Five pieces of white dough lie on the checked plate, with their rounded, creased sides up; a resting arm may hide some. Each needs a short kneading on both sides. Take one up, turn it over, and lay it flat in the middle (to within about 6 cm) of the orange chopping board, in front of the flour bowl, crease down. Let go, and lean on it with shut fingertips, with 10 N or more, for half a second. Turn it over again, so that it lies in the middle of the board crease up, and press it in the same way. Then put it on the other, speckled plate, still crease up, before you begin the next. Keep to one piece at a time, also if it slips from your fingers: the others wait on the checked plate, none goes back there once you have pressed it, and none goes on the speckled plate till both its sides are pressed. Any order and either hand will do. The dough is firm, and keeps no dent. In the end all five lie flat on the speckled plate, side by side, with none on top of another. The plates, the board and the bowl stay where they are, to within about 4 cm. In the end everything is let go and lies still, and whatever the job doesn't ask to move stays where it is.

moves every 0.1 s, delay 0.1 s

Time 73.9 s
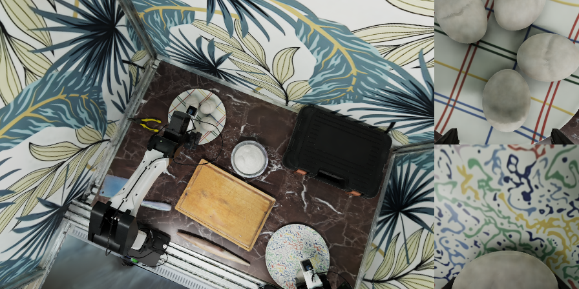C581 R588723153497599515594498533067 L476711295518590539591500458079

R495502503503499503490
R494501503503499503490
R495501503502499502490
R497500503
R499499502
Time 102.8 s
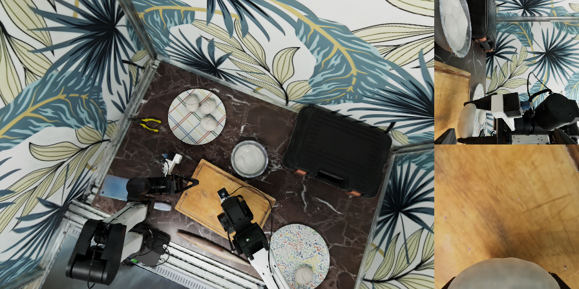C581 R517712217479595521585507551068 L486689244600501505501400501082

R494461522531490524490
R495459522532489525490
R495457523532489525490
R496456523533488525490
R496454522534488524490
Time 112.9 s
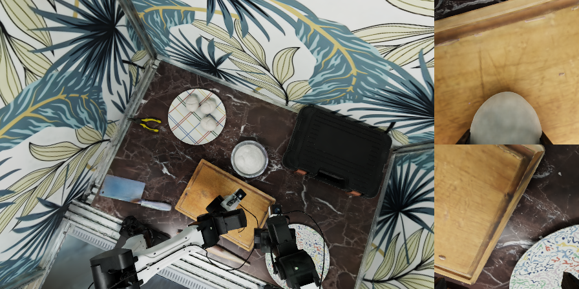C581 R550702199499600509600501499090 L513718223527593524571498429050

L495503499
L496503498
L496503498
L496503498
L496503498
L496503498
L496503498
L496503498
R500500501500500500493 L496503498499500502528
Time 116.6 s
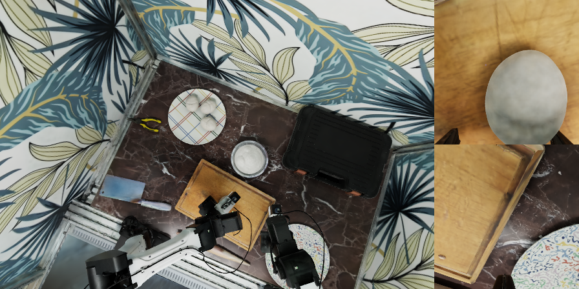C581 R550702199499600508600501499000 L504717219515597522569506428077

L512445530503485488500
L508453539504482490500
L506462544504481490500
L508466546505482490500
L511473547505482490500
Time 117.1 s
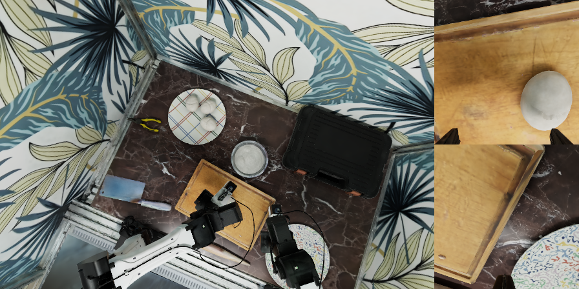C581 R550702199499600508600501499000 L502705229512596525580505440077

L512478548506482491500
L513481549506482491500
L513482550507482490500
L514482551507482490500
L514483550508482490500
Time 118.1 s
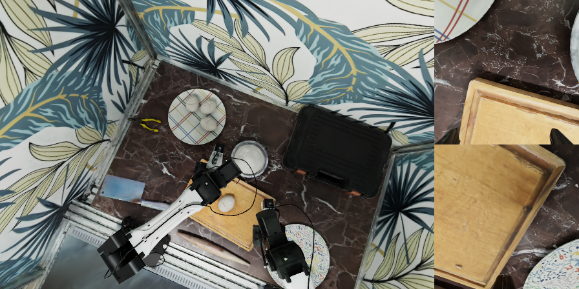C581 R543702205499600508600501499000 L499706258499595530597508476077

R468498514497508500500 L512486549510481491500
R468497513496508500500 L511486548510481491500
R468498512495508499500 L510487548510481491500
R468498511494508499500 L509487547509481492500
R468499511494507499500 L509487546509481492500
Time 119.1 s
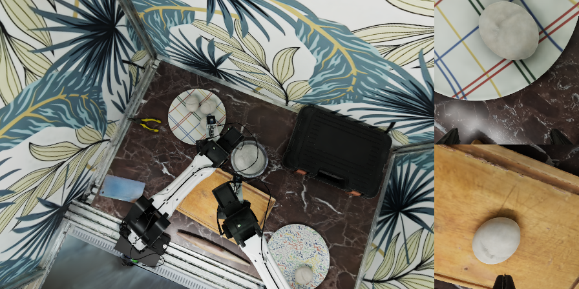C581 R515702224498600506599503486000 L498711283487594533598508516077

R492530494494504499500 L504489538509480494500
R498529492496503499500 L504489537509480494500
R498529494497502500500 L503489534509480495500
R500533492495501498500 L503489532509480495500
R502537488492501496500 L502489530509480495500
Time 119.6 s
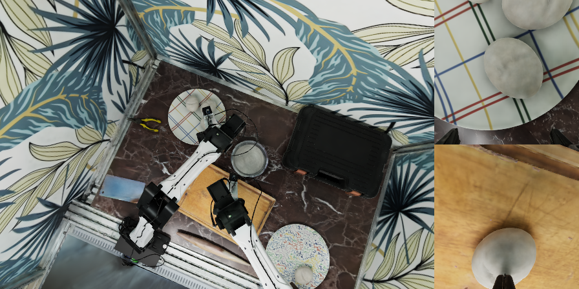C581 R513711224500600501598500483000 L498713293481593532593507535077

R505543483489501494500 L502489527509479495500
R508552478486501493500 L501489524509479495500
R510556475484501492500 L501488519509484496500
R511560473482501491500 L501487515508489496500
R511559473483501491500 L502486513508493496500
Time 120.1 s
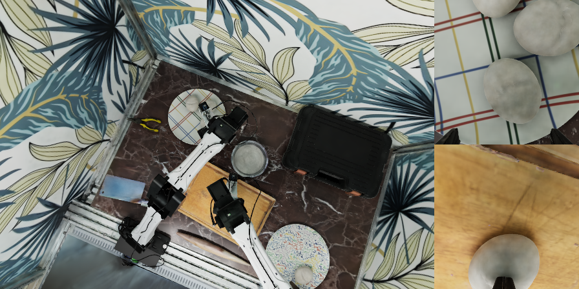C581 R513713224500600501598500483000 L497714297475592530585506553077

R511558473483501491500 L505486515508494495500
R512558473483501491500 L506486516508495495500
R512558473483501491500 L506486516508496495500
R512558473483501491500 L505489513507497496500
R512558473483501491500 L503494509505498497500
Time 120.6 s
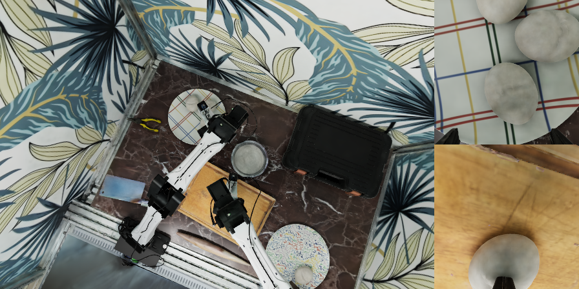C581 R513713224500600500598500483000 L498712299475591532583503556077

R508545479487501493500 L503495506504499498500
R504532485491501495500 L503496504
R504530486491501496500 L502496502
R501519490495501498500 L501497501
R499511494497501499500 L501497500
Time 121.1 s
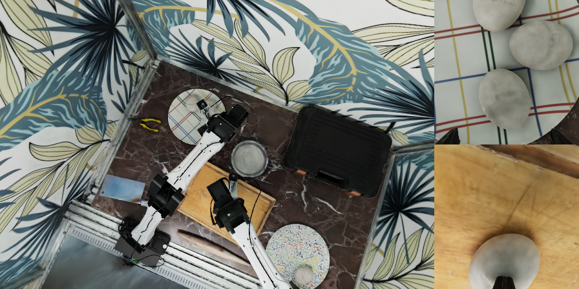C581 R513713224500600500598500482000 L498711301476591535582500557077

R497504496499501500500 L501497499
R497502497499501501500 L500497499
R497497497502501500500 L500498499
R497493497504501500500 L500497499
R497490497506501500500 L500497499
R497488497507500499500 L500498499
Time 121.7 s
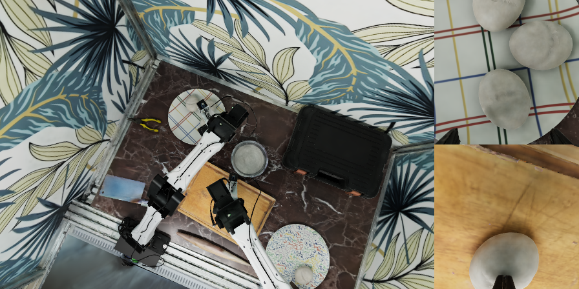C581 R513713224500600501598500482000 L498711301476591535582500557077

R497485498507500499500 L500498499
R498485496509501499500 L500498500
R500486493511501499500 L500498499
R501486491513501498500 L500498499
R499487496511501499500 L500498499
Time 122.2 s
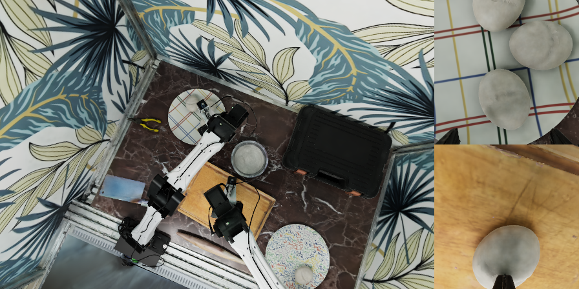C581 R512711222502600508599500483000 L498711301476591535582500557077

R498489501509502500500 L500498499
R500491503506502500500
R503494500504502499500
R503493498503502499500
R503493498
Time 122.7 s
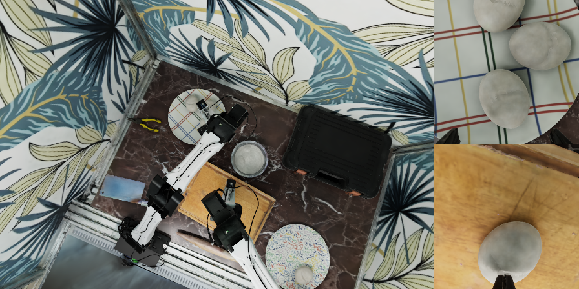C581 R511710222502599515599501483000 L498711301476591535582499557077

R502493498
R500494499
R500498499
hold
R500502499
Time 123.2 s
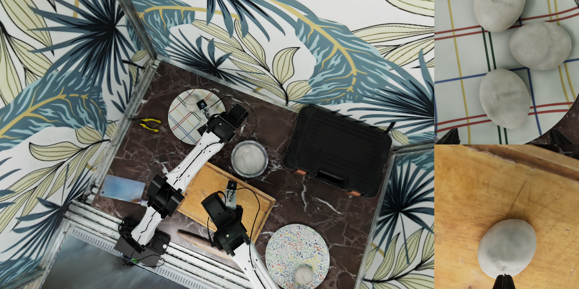C581 R512708221503598518598501481000 L498711301476591535582499557077

hold
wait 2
R500504500499499500540
R501507500499499500540
R501510499499499500540
R501512500499499500540
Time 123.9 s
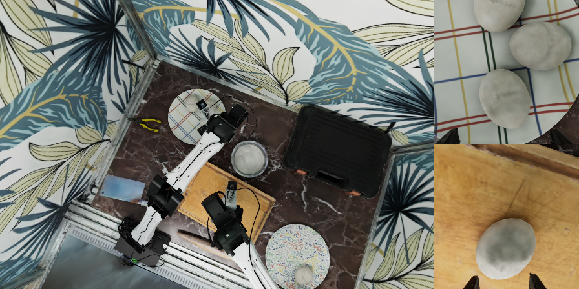C581 R512709221503599517598500481042 L498711301476591535582499557077

R501511501500499501537
R500510503500499501518
R500513504
R500514506
R501517505
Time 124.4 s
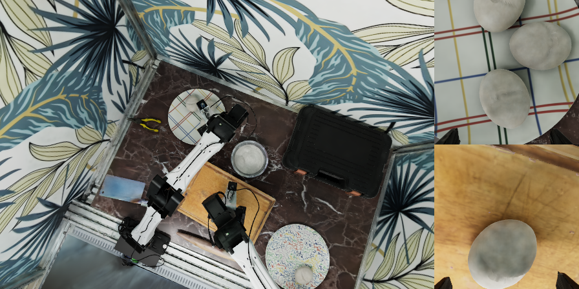C581 R512712220503599517598500481082 L498711301476591535582499557077

R501518505
R501518505
R501519504
R502521503
R502523503
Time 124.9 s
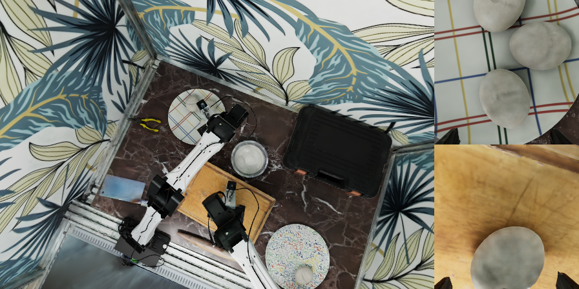C581 R512714221502598519598502482082 L498711301476591535582499557077

R502521503
R502519502497500499500
R503517501497500499500
R503516500497500499500
R503516500497500499500
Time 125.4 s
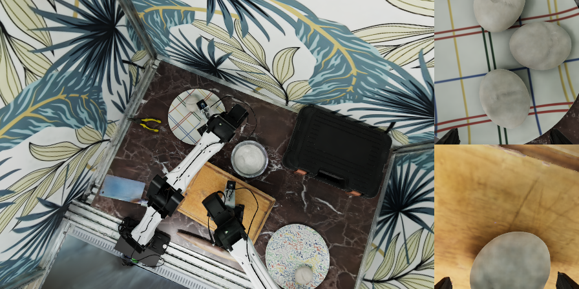C581 R511716222502598519598502482082 L498711301476591535582499557077

R503515500497500499500
R503513500497500499500
R502509500
R501503500
hold
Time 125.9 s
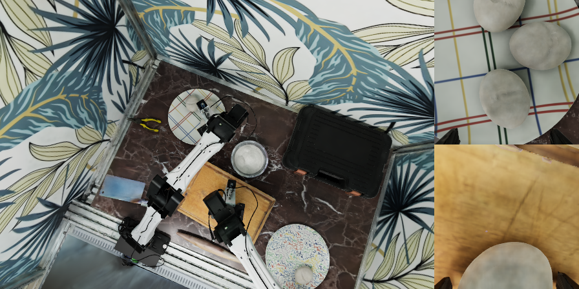C581 R512720222503599517598500482082 L498711301476591535582499557077

hold
hold
hold
hold
R500499500500500500493
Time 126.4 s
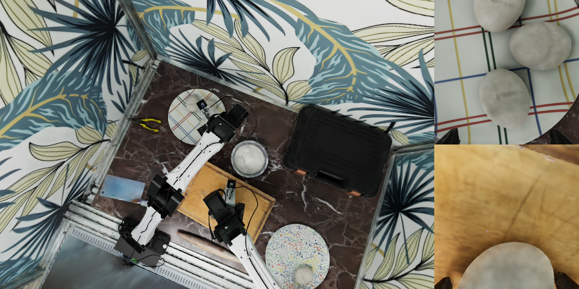C581 R512720222503599516598500482082 L498711301476591535582499557077

R500499500500500500493
R500499501500500500486
R500499501500500500486
R499499501500500500486
R499499501501500500486
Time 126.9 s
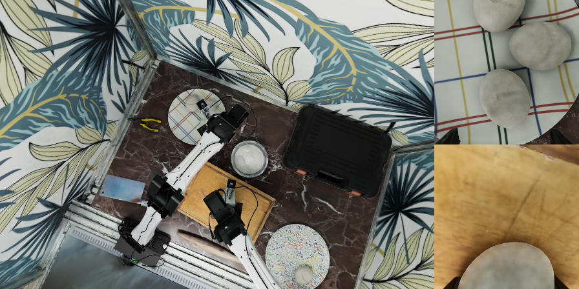C581 R512720222503599516598500482064 L498711301476591535582499557077

R499499501501500500486
R499499501501500500486
R499499501500500500486
R500499501500500500493
R499499501500500500493
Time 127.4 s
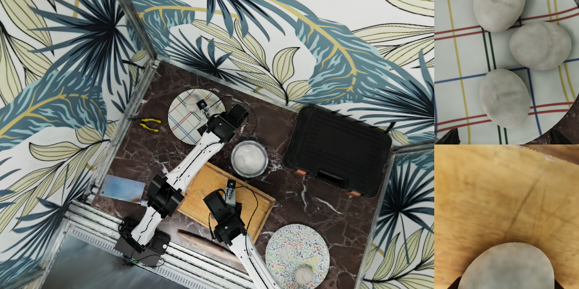C581 R512720222502599516598500482060 L498711301476591535582499557077

R499499501501500500493
R499499501
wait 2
R501487501500502500490
R501474501500504500490
R511469494500506500490
R523471486500508500490
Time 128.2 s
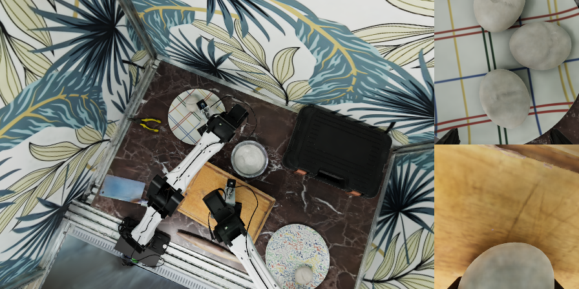C581 R511717223502598517598501481060 L498711301476591535582499557077

R535477475499509499490
R542476473500509499490
R542477475501509500490
R540481476501509500490
R539485476501509500490
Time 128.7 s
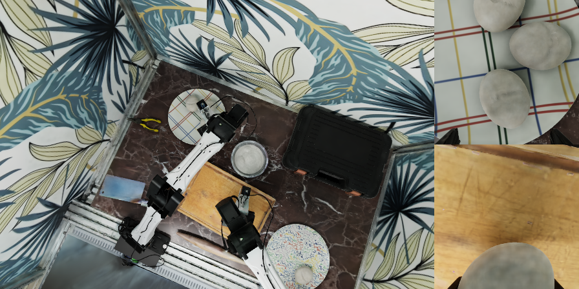C581 R523711215504599515596500472060 L498711301476591535582499557077

R539488476502508500490
R539489476502508500490
R538489477503508500490
R537490478503508500490
R537492478503508500490
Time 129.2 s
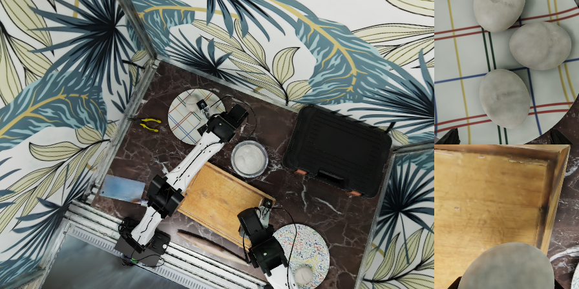C581 R539708206506599513593499462060 L498711301476591535582499557077

R538493478502507500490
R538495477502507500490
R538496477502506500490
R537497475502506500490
R536498476502505500490
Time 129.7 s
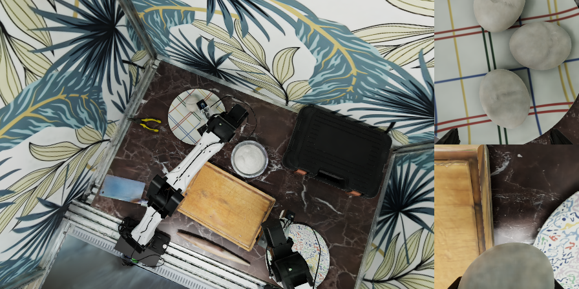C581 R554707198508599513587499452060 L498711301476591535582499557077

R535498476501505500490
R535500475501504500490
R535501475501504500490
R534503473500504500490
R533503474500503501490
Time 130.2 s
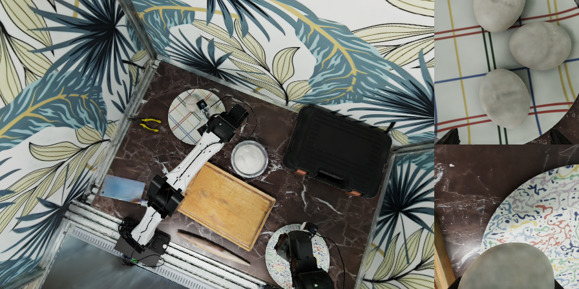C581 R570707189510599514582499442060 L498711301476591535582499557077

R532504474500503501490
R532505473500503501490
R531507474500502501490
R530508475500502501490
R529510476500502501490
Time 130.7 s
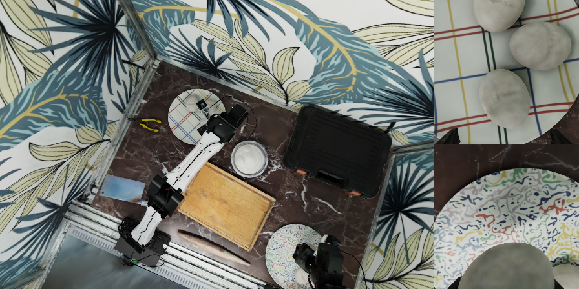C581 R587709178512599511574499433060 L498711301476591535582499557077

R529511477501501501490
R527514480502501501490
R523515484503500500490
R516513490503498500490
R507513497503497500490
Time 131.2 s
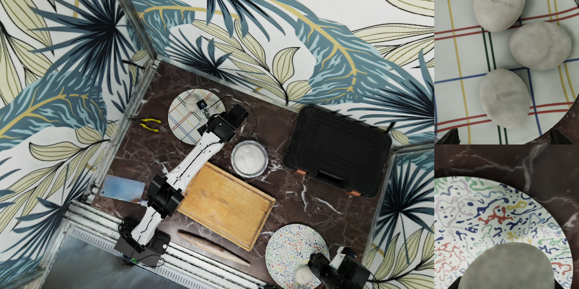C581 R598713170513599508568497427060 L498711301476591535582499557077

R501515502504496500490
R497518502503497500490
R497518501502498501490
R498515502
R499510503503499500490
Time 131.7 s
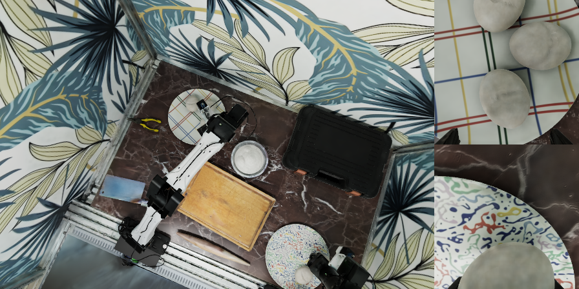C581 R600719169513599509570497428060 L498711301476591535582499557077

R498509502503499500490
R497510501
R497511501
R497512500
R497510500
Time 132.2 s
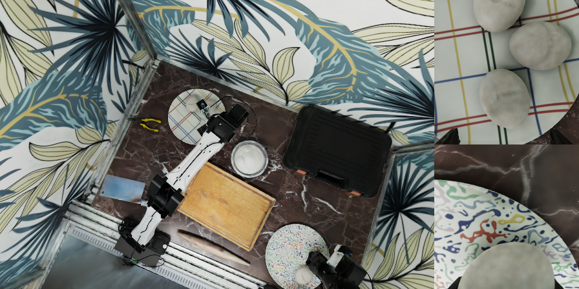C581 R600722169513599510570498429060 L498711301476591535582499557077

R497507500
R497504500
R497503500
R496503499
R496503499
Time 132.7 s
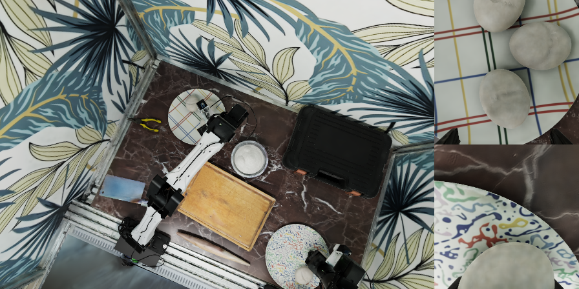C581 R600723169513599511570498429060 L498711301476591535582499557077

R498501500
hold
R500498502
hold
hold
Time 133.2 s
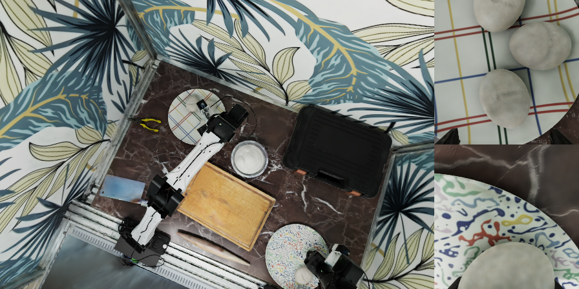C581 R599724169513599511571499429060 L498711301476591535582499557077

hold
hold
hold
R500500500500500500524 L498504503
R500500499500500500524 L497509505
R500490499500500500517 L496513507
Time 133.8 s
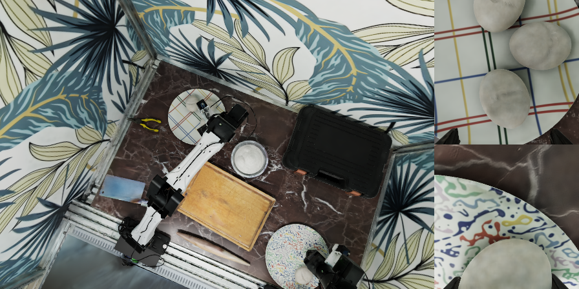C581 R599723169513598512571499429081 L498711301477591535582499557077

R499482498 L494516508
R499482498 L494514507
R498481498 L494519507
R496484496498500502500 L494522506
R496484495497500502500 L494524506
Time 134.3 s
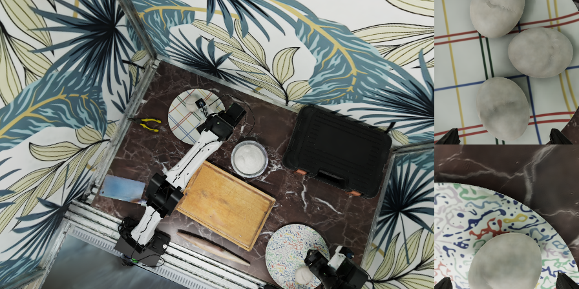C581 R600718170514598514570500429082 L497713303477590536582498557077

R497488496 L495521505
R497490496 L496520505
R497491496 L497521504
R497489497 L496524503497500501500
R498487498 L494526503496500502500
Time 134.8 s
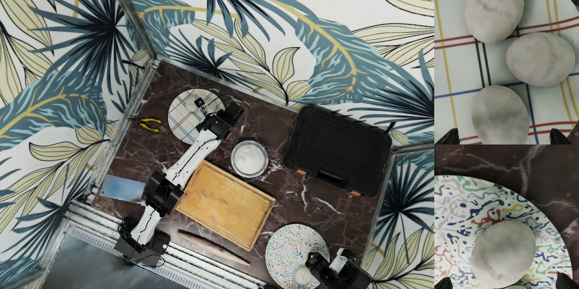C581 R599714169513598512570500429082 L496715305478590538582497557077

R498487498 L494527503496500502500
R498489498 L495525502496500502500
R498493498 L496521500497500501500
R498495499 L497519499497500501500
R499496499 L497517499497500501500
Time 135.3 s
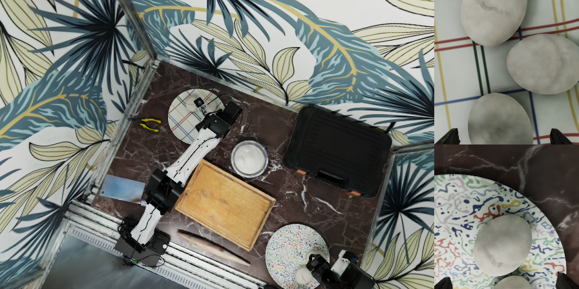C581 R598712168513598512570500429082 L495719306477590537582498557077

R499496500 L498514500
R500496501 L498513500
R500496501 L498513500
R500498501 L498513499
L498511499
